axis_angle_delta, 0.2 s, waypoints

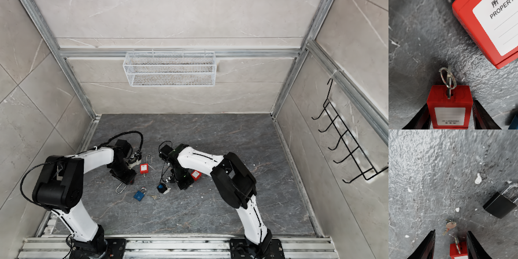R 257 -13 44, -2 -2 -100, 85 53 -3, 36. L 291 264 15, 0 0 -100, -50 -87 0, 52. Camera -120 -65 880, 65 0 -76, 0 -100 0

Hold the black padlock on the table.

right position: 0.4 -1.1 0.7; rotation: 0.64 -0.39 -0.66 2.3; gripper: 3.7
left position: 0.3 -0.1 2.0; rotation: -0.35 -0.93 -0.02 1.0; gripper: 5.2
